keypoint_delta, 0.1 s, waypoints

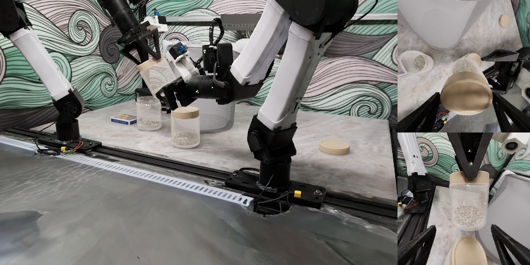R -71 148 901, -68 11 73, 66 -35 67, 94. L -142 79 953, 48 87 2, 57 -30 -76, 87. Camera 324, 0 30 96, 100 0 0

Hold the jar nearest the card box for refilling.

R500482501495480506508470501 L498501501478511529524487468
